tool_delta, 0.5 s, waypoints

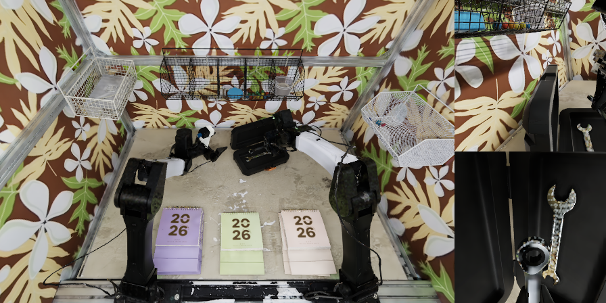R 176 687 583, -25 83 50, 33 56 -76, 11. L -35 667 593, 74 25 62, 59 20 -78, 84. Camera 795, 0 78 63, 100 0 0

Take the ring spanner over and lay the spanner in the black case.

R515547558480509502489 L496500503500498503501
